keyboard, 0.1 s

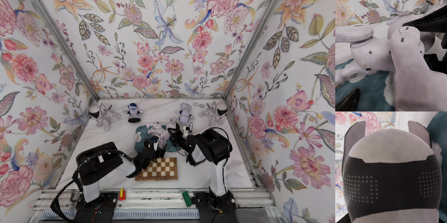R 13 726 419, -71 11 70, 6 99 -10, 73. L -57 746 362, 42 32 85, 89 3 -46, 96. Camera 796, 0 77 64, 100 0 0

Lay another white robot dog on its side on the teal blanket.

R> a1 w2 x11 L> d2 f1 w4
